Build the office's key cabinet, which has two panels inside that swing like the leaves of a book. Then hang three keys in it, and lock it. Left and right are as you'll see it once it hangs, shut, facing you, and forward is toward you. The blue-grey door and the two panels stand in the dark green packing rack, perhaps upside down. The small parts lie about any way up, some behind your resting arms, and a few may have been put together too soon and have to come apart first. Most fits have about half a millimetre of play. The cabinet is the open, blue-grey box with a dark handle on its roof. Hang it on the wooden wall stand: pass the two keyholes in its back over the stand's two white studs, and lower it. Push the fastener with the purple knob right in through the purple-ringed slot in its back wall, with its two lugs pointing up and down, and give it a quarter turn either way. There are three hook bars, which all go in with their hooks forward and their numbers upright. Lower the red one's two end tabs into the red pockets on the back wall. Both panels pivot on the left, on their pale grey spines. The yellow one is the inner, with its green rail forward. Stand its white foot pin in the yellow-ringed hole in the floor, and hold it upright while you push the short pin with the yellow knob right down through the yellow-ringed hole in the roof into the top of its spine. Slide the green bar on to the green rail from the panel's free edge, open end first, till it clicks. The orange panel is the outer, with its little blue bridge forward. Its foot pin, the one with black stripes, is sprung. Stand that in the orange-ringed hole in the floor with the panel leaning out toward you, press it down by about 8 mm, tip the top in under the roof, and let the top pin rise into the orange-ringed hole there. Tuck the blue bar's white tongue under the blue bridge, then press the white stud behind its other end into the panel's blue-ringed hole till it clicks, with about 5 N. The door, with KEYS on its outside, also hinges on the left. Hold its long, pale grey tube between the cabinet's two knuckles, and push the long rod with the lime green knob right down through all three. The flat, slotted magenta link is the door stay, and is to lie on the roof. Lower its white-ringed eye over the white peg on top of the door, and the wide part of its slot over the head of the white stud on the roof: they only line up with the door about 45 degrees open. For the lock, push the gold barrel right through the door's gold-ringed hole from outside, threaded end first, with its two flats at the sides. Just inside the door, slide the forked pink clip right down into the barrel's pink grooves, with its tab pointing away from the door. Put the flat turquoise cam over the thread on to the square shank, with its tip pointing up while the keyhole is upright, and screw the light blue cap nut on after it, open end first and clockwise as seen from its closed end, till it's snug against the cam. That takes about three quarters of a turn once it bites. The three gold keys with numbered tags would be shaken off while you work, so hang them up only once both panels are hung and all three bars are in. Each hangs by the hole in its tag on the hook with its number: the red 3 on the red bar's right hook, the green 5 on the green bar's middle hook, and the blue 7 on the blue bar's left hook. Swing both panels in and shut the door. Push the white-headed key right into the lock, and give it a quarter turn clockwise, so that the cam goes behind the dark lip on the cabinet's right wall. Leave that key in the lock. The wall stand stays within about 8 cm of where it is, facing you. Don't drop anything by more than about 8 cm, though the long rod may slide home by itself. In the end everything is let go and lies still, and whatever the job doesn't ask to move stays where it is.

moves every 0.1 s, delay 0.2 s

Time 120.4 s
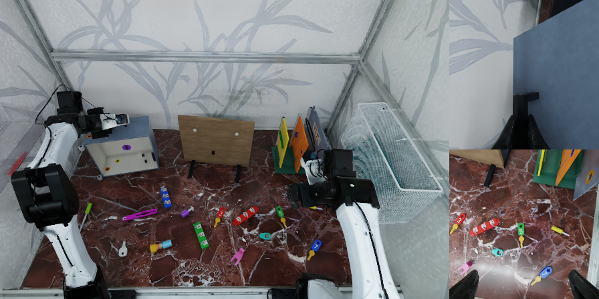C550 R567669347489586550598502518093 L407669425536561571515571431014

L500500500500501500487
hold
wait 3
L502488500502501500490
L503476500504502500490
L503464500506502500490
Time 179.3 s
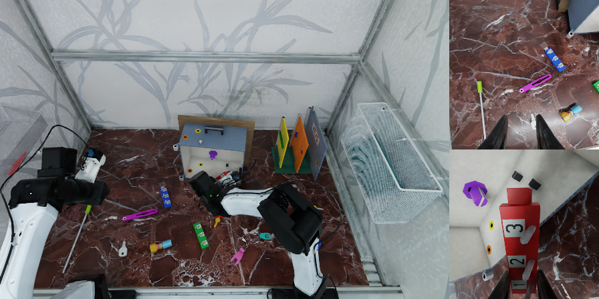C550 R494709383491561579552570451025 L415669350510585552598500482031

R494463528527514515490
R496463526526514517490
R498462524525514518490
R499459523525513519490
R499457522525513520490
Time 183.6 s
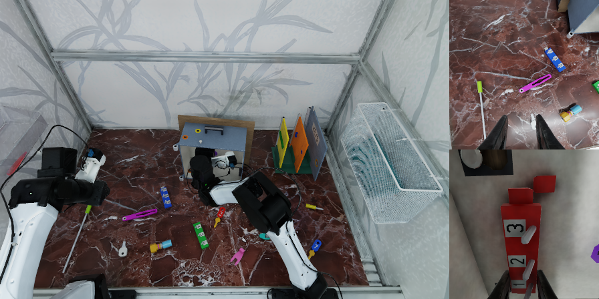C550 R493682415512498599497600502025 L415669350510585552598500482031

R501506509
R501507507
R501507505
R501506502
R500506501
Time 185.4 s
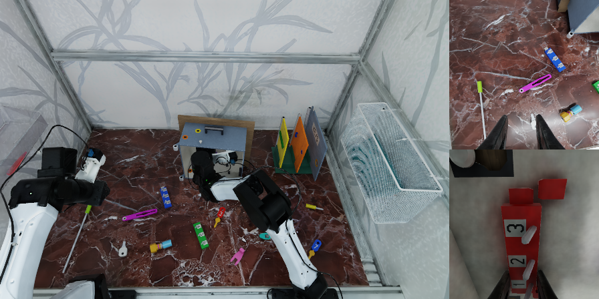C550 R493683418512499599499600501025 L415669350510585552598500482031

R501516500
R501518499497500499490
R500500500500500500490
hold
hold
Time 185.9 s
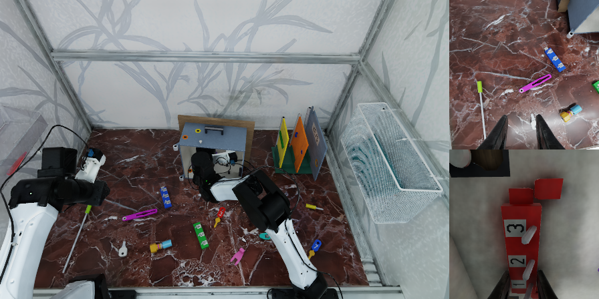C550 R493684418512499599499600501025 L415669350510585552598500482031

hold
R503501500500501500490
R506501501500502500490
R509502501500503500490
R512502502499505499490
R514503502499505499490
R515505502499506499490
R517507502499506499490
R515508501499506499490
R512509500499505499490
R512509500499505499490
R510510500499504499490
R509510500499504499490
R507511500499503499490
R505511499
R505511499
R505511499498502498490
R506511500498502498490
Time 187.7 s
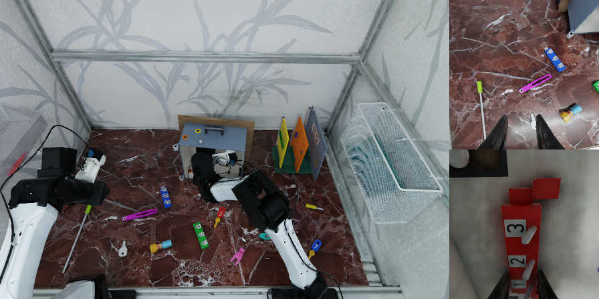C550 R493684418513498599499600502025 L415669350510585552598500482031

R506511500498502498490
R505511499498502498490
R505511499498502498490
R505511499498502498490
R505511500498502498490
R505510499498502498490
R504513499497501498490
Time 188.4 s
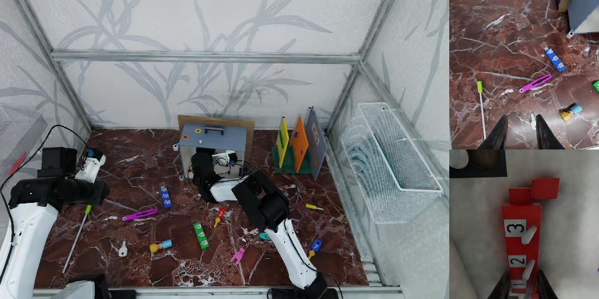C550 R493684418513497599498600503025 L415669350510585552598500482031

R502515499496500497490
R501518499496500497490
R500520498496499497490
R498519498496499497490
R497522498496498497490
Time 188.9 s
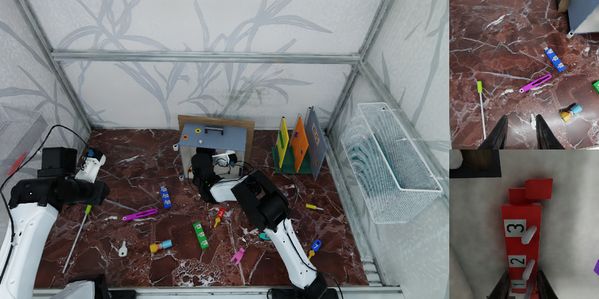C550 R493685418513498599498600503025 L415669350510585552598500482031

R497522498495498497490
R500500500500500500490
hold
R500500499
hold
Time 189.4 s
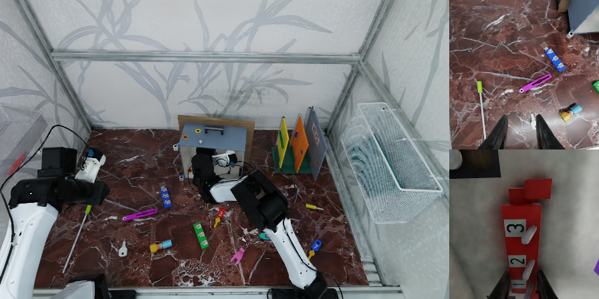C550 R494685418513497599498600503025 L415669350510585552598500482031

R502501500
R505502500499501499490
R508503501498502499490
R511504502498503498490
R513504502498504498490
R516505503497504498490
R516505503497504498490
R516507503497504498490
R515508503497504498490
R512508502497503498490
R509508501497503498490
R507509500497502498490
R506509499498501498490
R504508499
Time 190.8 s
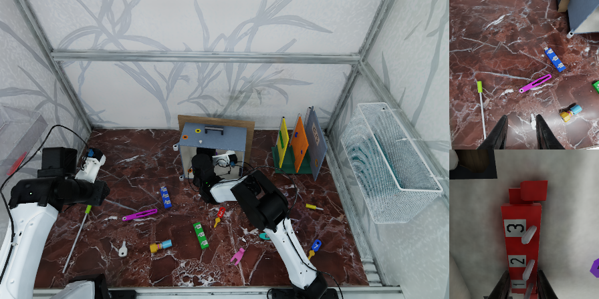C550 R494686418513498599500600502025 L415669350510585552598500482031

R504507499
R504506499
R504506499
R504506499
R504506499
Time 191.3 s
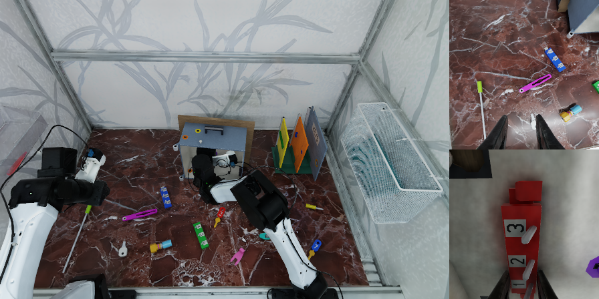C550 R494687418513498599500600502025 L415669350510585552598500482031

R504506499
R504505499
R504505499
R500500500500500500490
hold
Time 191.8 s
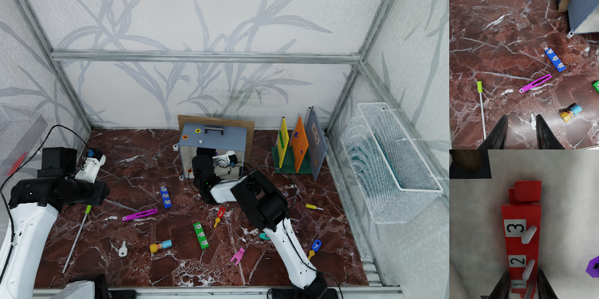C550 R494687418512498599499600502025 L415669350510585552598500482031

hold
hold
R500503500
R499506499498500499490
R498509499
R498512498496499498490
R497514498496499498490
R497514498496499498490
R497514498496499498490
R497514498496499498490
R497514498496499498490
R497514498496499498490
R497513498496499498490
R497513498496499499490
R500500500500500500490
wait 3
R500502500499500500514
R500502500499500500513
R500502500499500500511
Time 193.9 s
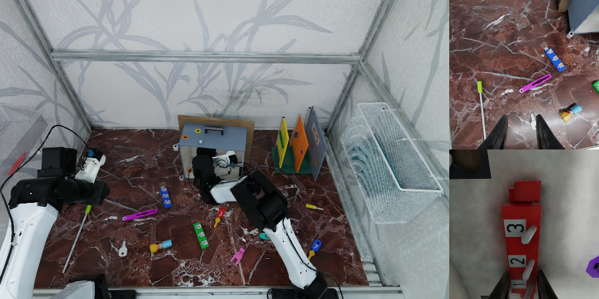C550 R494687418512498599499600502026 L415669350510585552598500482031

R499496500
R499496500
R499496500
R499496500
R499496500
R499496500
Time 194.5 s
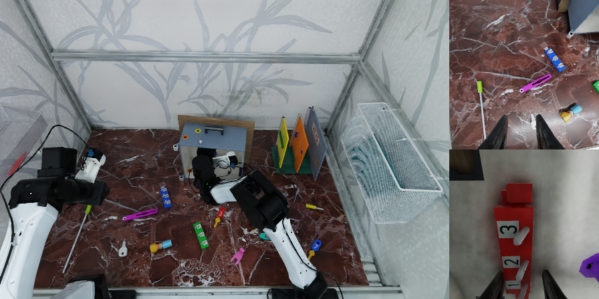C550 R494688417513499599500600501038 L415669350510585552598500482031

R499496500
R499496500
R499496500
R499497500
R499497500
R498496494
R497495487502500501500
R496496479
R498496472501501500500
R495499467498500495500
R491500465496499490500
R491484468497497487500
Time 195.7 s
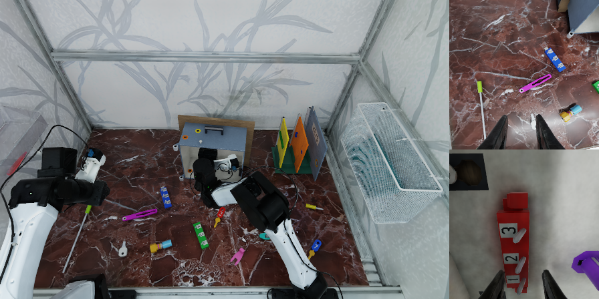C550 R495693412514503599504600497038 L415669350510585552598500482031

R494468472498497486500
R498462476498497485500
R500466478498496484500
R502473479496495482500
R503479480495495480500
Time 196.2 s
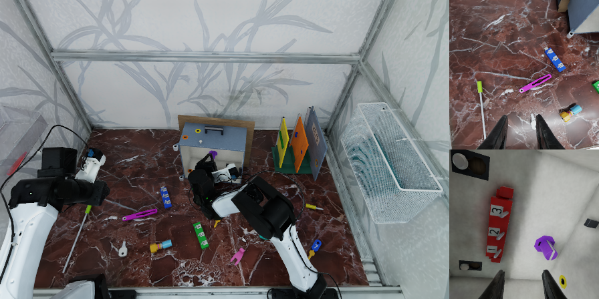C550 R496694401513512598528595485038 L415669350510585552598500482031

R505478482495494480500
R507477484495494481500
R508477485495493481500
R506477486495492482500
R506479487494491482500
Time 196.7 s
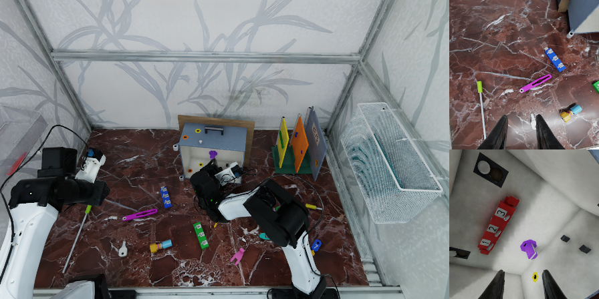C550 R502694394514522596555579474038 L415669350510585552598500482031

R506481488493490482500
R507481488493489482500
R508482489493489482500
R511483490493489482500
R511483491492489482500
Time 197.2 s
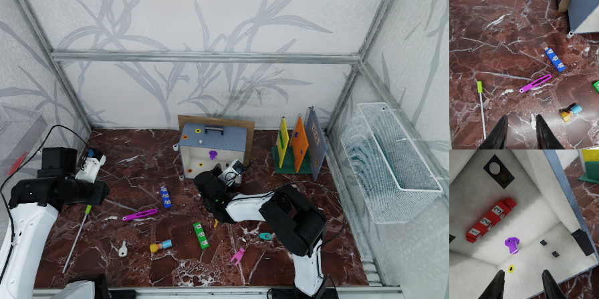C550 R507693388513532594577556469038 L415669350510585552598500482031

R512484491492488483500
R512483491492487483500
R514484491492487483500
R514484491491487483500
R514484493491487484500
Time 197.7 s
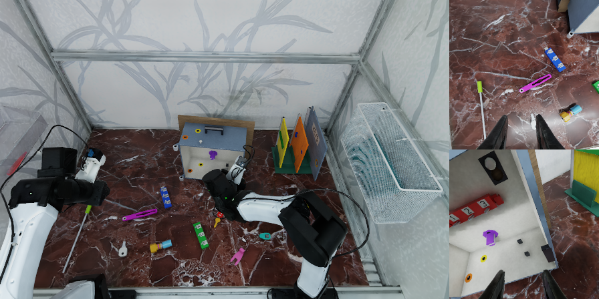C550 R516693383514544589592528471038 L415669350510585552598500482031

R516485493491486484500
R518486494491486484500
R519486495491486484500
R519485497490486485500
R519485498490485485500
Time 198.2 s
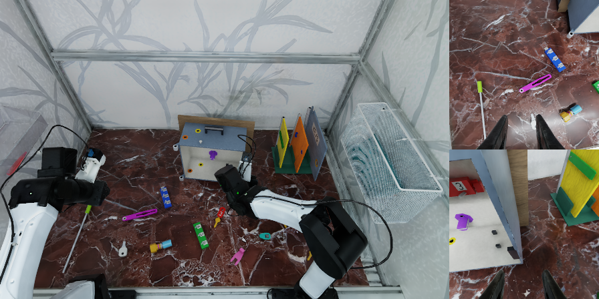C550 R527692380517556581598499480038 L415669350510585552598500482031

R519485500490485486500
R518482502491485487500
R516481505492484488500
R514480507492484489500
R513481508492483490500
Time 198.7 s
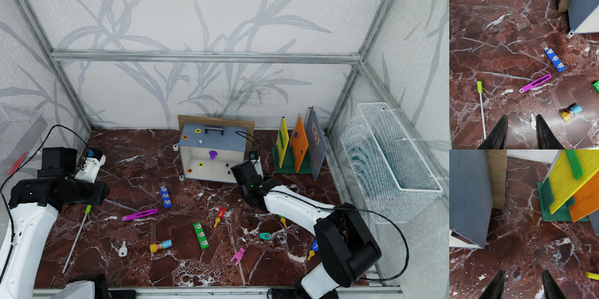C550 R541695377523569569596473495038 L415669350510585552598500482031

R512482508492483491500
R512483507491482492500
R511484507491481492500
R510485508491480493500
R510488508491480493500
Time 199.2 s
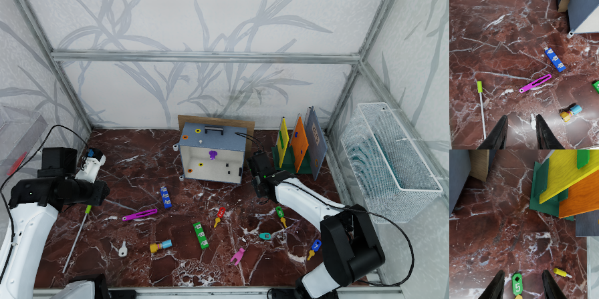C550 R552696375526579556589458517038 L415669350510585552598500482031

R511490508490480494500
R511492508489479495500
R512495508488479496500
R512497507487478496500
R512498506487477498500
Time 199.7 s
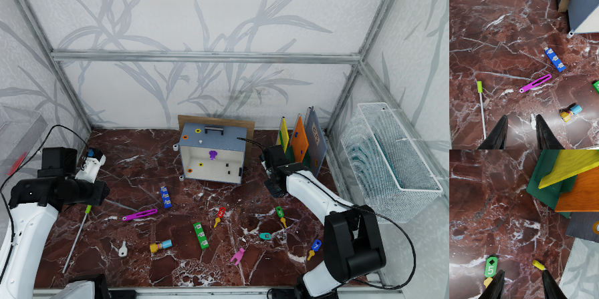C550 R562697373526587542579456542038 L415669350510585552598500482031

R513499506488476499500
R514499506488476500500
R515499506488476501500
R515499506489475503500
R516499505489474504500
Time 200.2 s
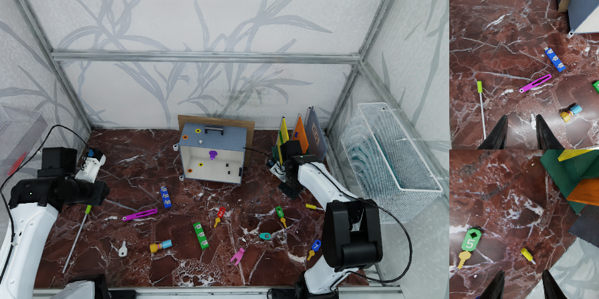C550 R573701370524594524566466567038 L415669350510585552598500482031

R517501504489474506500
R518501504490473507500
R520503503491474509500
R522503502492475510500
R520504504494478510500
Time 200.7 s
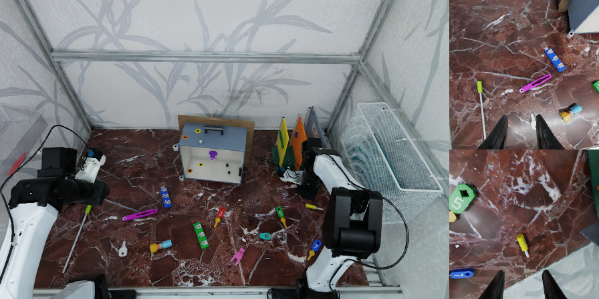C550 R585704367515598508549485586038 L415669350510585552598500482031

R519504505496481510500
R515504506499484509500
R512504506500485508500
R505500509503488506500
R503501513504492505500
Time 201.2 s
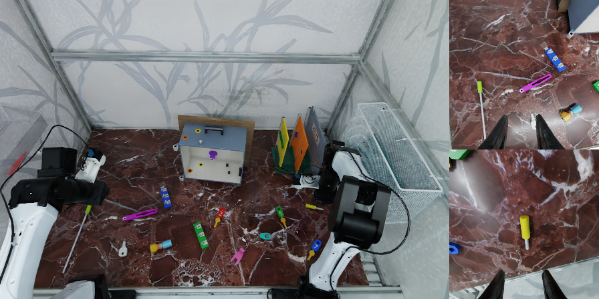C550 R597709363506600496535502594038 L415669350510585552598500482031

R504501515506495504500
R506502516506497504500
R505501516506498503500
R501501517507498502500
R497501517507498502500
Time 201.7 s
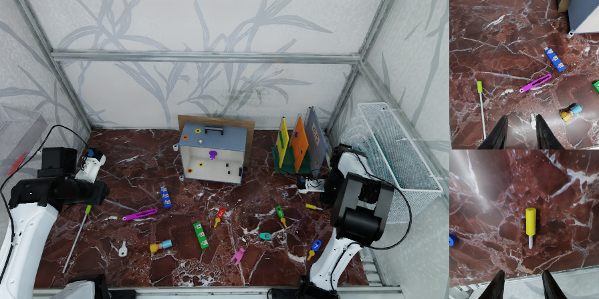C550 R600712361503600493531506595038 L415669350510585552598500482031

R497503516507498502500
R496506514506498503500
R495508513506498503500
R495506512505498503500
R495503512506498503500
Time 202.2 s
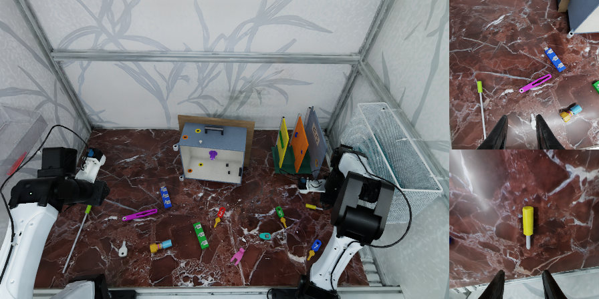C550 R600713362503600494531505595038 L415669350510585552598500482031

R496501513506498503500
R496500513506498503500
R496500513506498502500
R496500513506498502500
R496500511505498502500
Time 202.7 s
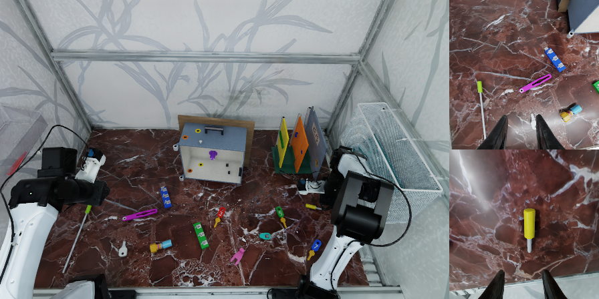C550 R600714362503600494531505595038 L415669350510585552598500482031

R497500507503499502500
R498500504
R499500502
hold
hold
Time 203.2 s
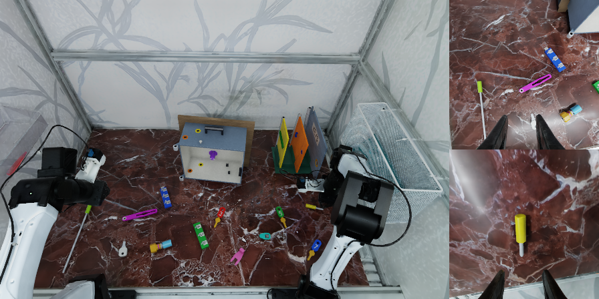C550 R599714364500600498530502595038 L415669350510585552598500482031

hold
hold
R500506499500500499488
R500512498500499499488
R499518497500499499494
R499520497
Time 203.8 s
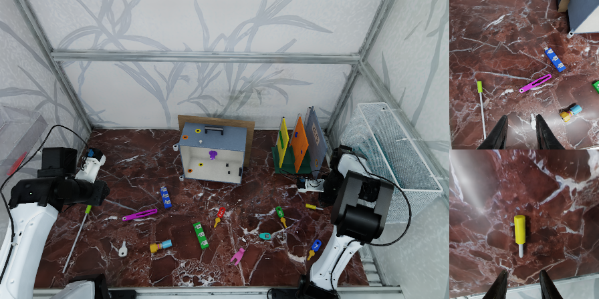C550 R599715365500600499530501595026 L415669350510585552598500482031

R499518499
R500513501
R500510501
R499510500
R499511499
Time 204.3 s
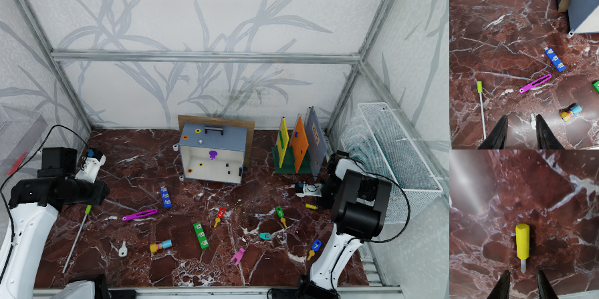C550 R599721364500600499529501596026 L415669350510585552598500482031

R499512498
R499511498
R499507499
R499504499
R499503499
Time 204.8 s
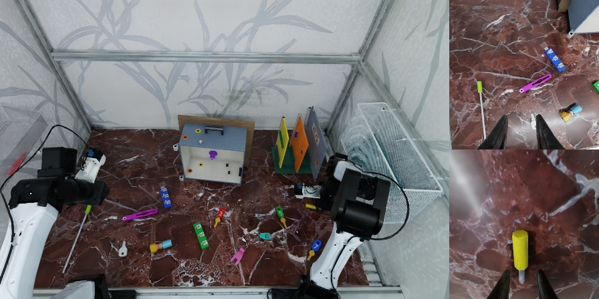C550 R599724364501600499529501596026 L415669350510585552598500482031

R499502498
R499502498
R498502497
R499502498
hold
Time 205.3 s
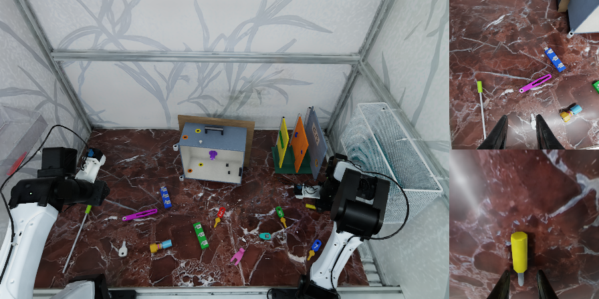C550 R599725364501600499529501596026 L415669350510585552598500482031

hold
hold
R501500499500500500474
R500500499500500500474
R500500500500500500491
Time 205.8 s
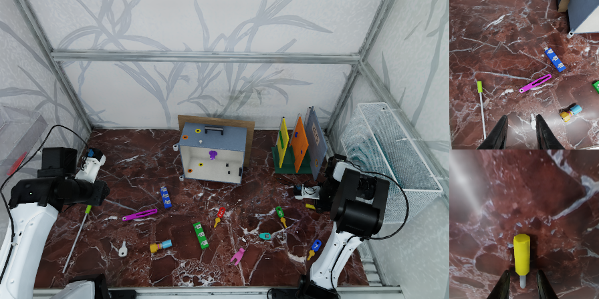C550 R598725364501600499529501596009 L415669350510585552598500482031

hold
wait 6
R499494497499500500496 L513496508502502495500
R498488495498500501496 L525492516504505490500
R498487495 L527490518505505489500
R498481496 L534486521507506487500
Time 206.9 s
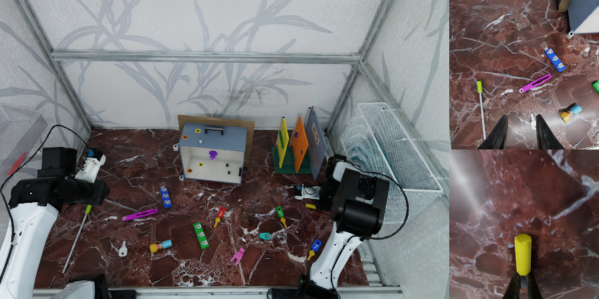C550 R598725364501600498529501596005 L416669351512585552598498481031

R499476502 L538480524508506485500
R499471506503501500496 L544477527509507483500
R496467509506503500496 L546476528509508483500
R492465509507505500496 L547475527508508483500
R489464511509506501496 L547474526508508483500
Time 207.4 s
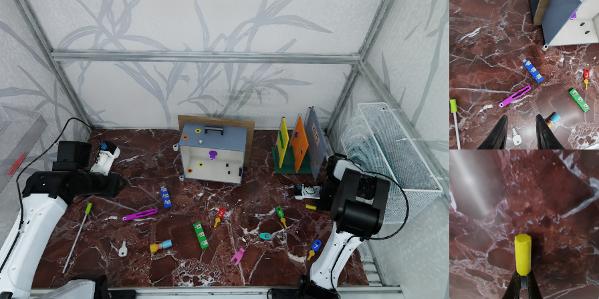C550 R597722362499600495529505596005 L430667358529580553595484473031

R491470511508505501496 L536476521507506486500
R489471511509506502496 L536476519507506486500
R486471512509508503496 L540475519506507485500
R483468513511509503496 L547473521507509484500
R485471512510508503496 L538476517506507487500
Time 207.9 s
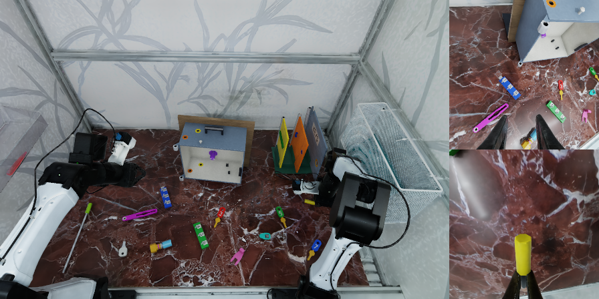C550 R594715364500600500534500594005 L444663365545572553589471464031

R482469513511509504496 L538476516506507486500
R477468514512511505496 L540474516506507486500
R471465516513512506496 L547472519506509484500
R476469514512510506496 L539475515505507487500
R474469513512511507496 L539474515505507487500
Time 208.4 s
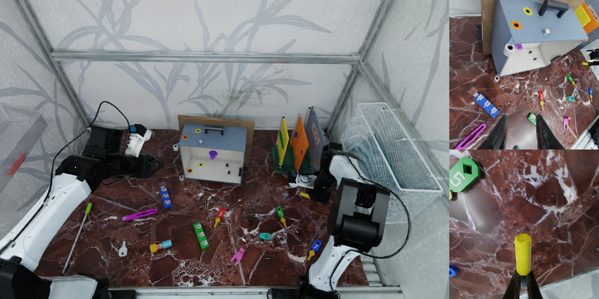C550 R587708368498600509542492591005 L458660370559564550580460456031

R472469514513512508496 L541473514506507486500
R466465516515512508496 L548471516506509485500
R472469513513510507496 L539475513506507487500
R473470513513511509496 L539473513506507487500
R472471513513511510496 L541472512506507486500
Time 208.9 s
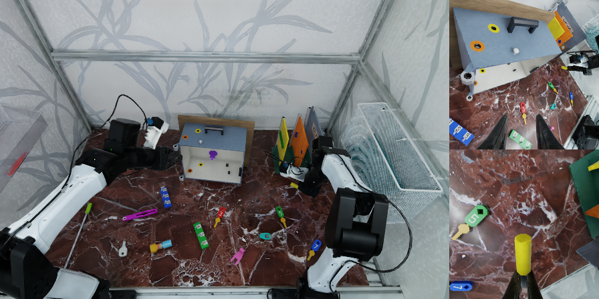C550 R576700371495598520551485585005 L473657375570555545571451450031

R466468514514512511496 L548470513506509485500
R472471513513509509496 L539474510506507488500
R472469513513510511496 L539476510506507489500
R471468513514511512496 L541476510506507489500
R466466514515511514496 L547476511506508489500
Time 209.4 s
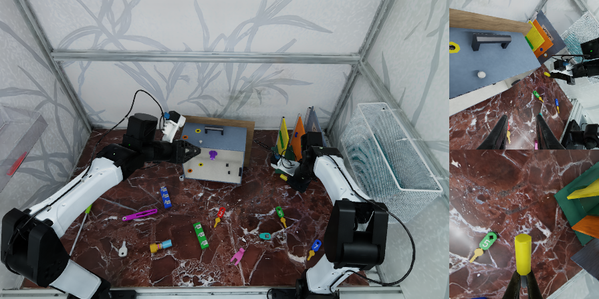C550 R567694373491595530560482578005 L486654378579546541561444444031

R461461514516511516496 L546483509505507491500
R461458515516511518496 L542488508504506493500
R465461514515510517496 L534489507504504494500
R464460513514510518496 L522487506504502495500
R462459513514511519496 L512486505504501496500
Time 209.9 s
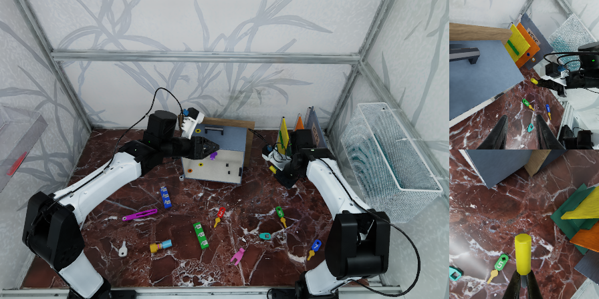C550 R554686376482589542570482569005 L501653381585540535553441439031

R465461512513509519496 L507485505505500497500
R464458512514509520496 L506485504505500497500
R463456512514509522496 L506487504504500497500
R466458511513508520496 L505488504504500497500
R463458510512508522496 L504489504504500498500
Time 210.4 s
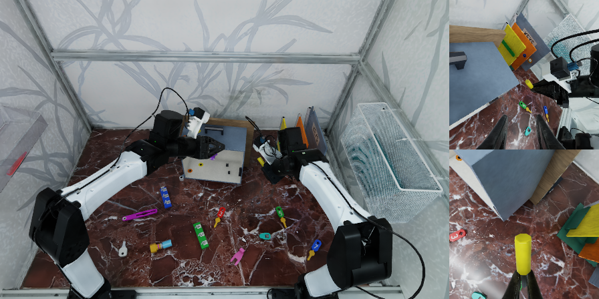C550 R541678378473582551579489560005 L503652381586539534552440438031

R462457510511508523496 L503494503
R464459510511507522496 L502498501
R466460509510505521496
R470462508509504519496
R472465506509503518496
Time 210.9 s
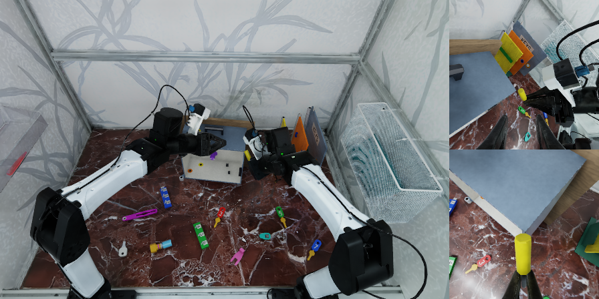C550 R528672379463573557584501554005 L504649382586535536550441436031

R475466506508502516496
R481469506508502514496
R484471506508502512496
R484472506508501511496
R485474505508500510496
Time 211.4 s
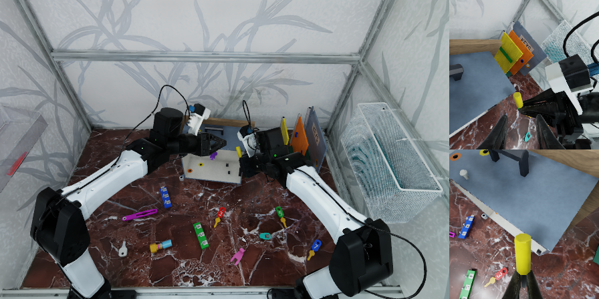C550 R521669379457568559585511551005 L504649382586535536550442436031

R485475504507500509496
R486476504507500509496
R485476504507500509496
R488477505507500508496
R492478506507500507496
